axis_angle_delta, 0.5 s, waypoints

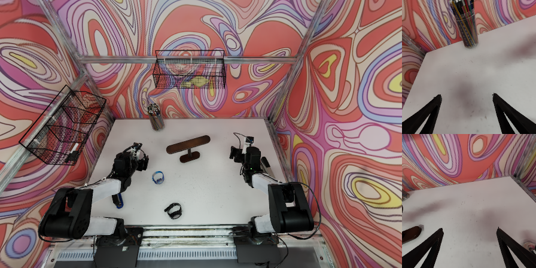R 397 -280 125, 90 7 -42, -1 -98 -18, 91. L 375 281 101, 88 -1 -48, -15 -96 -25, 87. Camera -125 -61 899, 63 0 -78, -1 -100 0

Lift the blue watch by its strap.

right position: -3.3 3.8 3.0; rotation: 0.73 0.67 0.17 19.0; gripper: 7.7
left position: -1.9 -3.0 -0.2; rotation: 0.43 0.48 -0.76 27.5; gripper: 5.8
